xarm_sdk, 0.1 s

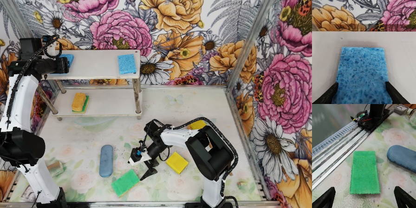R 156 5 79, -50 68 -54, 80 60 1, 93. L 528 347 361, 83 1 -56, 1 -100 0, 67. Camera -139 -68 880, 64 -2 -77, -1 -100 1
right.set_servo_cartesian([155.7, 4.9, 78.9, 179.3, -57.3, 127.4])
right.set_gripper_position(840)
left.set_servo_cartesian([528.2, 346.8, 360.8, 179.8, -56.0, 0.6])
left.set_gripper_position(603)

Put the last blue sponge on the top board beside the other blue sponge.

right.set_gripper_position(849)
left.set_servo_cartesian([528.4, 347.5, 366.5, 180.1, -57.0, 0.6])
left.set_gripper_position(491)
